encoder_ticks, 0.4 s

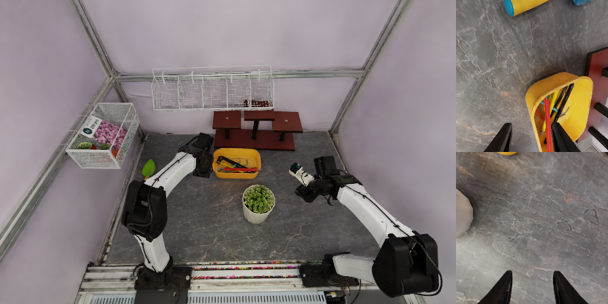R joints 5 74 52 -43 -9 -33, 296 -247 127, 40 21 -89, 62 -78 10, 44. L joints -22 104 83 -44 -5 -98, 410 158 130, 40 -8 -91, 89 -22 41, 45. Camera -109 59 884, 63 0 -78, -1 -100 -1
2109,2889,2637,1564,1949,1673,44,1801,3232,2995,1542,1992,936,45

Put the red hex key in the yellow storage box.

2109,2889,2637,1564,1949,1673,45,1806,3230,2985,1545,1994,948,45
